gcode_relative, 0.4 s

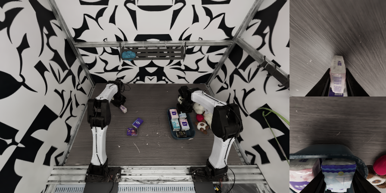R 382 -216 58, 3 0 -100, 6 -100 0, 45. L 456 263 41, -1 0 -100, 77 -64 0, 28. Camera -54 65 801, 63 0 -78, 0 -100 0

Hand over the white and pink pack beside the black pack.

T1 G91 G1 X-0.1 Y-0.6 Z3.6 A0.2 B-0.2 C-0.2 S54.1
T2 G91 G1 X0.7 Y0.2 Z2.9 A0.0 B0.0 C0.0 S12.2
